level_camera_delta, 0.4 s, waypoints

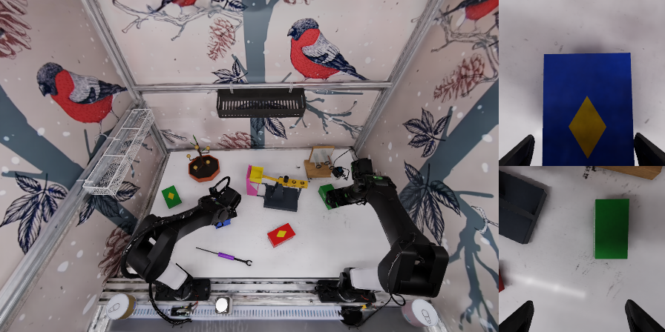R 345 736 422, -11 93 34, 97 3 25, 83. L -155 840 415, -19 88 44, 94 3 35, 89. Camera 899, -2 77 64, 100 2 0

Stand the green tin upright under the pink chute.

R532552574472499489499 L503462504504500498501
